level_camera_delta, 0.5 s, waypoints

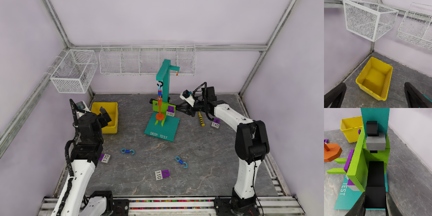R 111 704 579, -85 45 28, 31 0 95, 28. L -317 573 431, -40 27 88, 88 -16 45, 93. Camera 877, 1 77 63, 100 -1 0

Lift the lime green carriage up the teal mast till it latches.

R499484499503499504524 L515517495490518503500
